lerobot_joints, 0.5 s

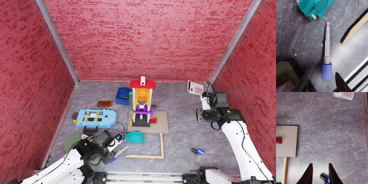R joints 0 66 66 -58 -1 0, 288 -304 227, 53 0 -85, 0 -100 0, 27. L joints -43 45 29 -54 1 4, 122 190 77, 24 -24 -94, -73 -68 -1, 48. Camera -122 37 898, 65 1 -76, 2 -100 1
{"right_j1.pos": 0.0, "right_j2.pos": 66.1, "right_j3.pos": 66.3, "right_j4.pos": -58.0, "right_j5.pos": -0.7, "right_j6.pos": 0.1, "right_grip.pos": 28, "left_j1.pos": -42.7, "left_j2.pos": 45.2, "left_j3.pos": 28.9, "left_j4.pos": -54.1, "left_j5.pos": 1.2, "left_j6.pos": 4.4, "left_grip.pos": 50}

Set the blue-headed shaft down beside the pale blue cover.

{"right_j1.pos": 0.0, "right_j2.pos": 66.1, "right_j3.pos": 66.3, "right_j4.pos": -58.0, "right_j5.pos": -0.7, "right_j6.pos": 0.1, "right_grip.pos": 28, "left_j1.pos": -45.9, "left_j2.pos": 45.3, "left_j3.pos": 26.4, "left_j4.pos": -56.7, "left_j5.pos": 0.8, "left_j6.pos": 3.1, "left_grip.pos": 49}
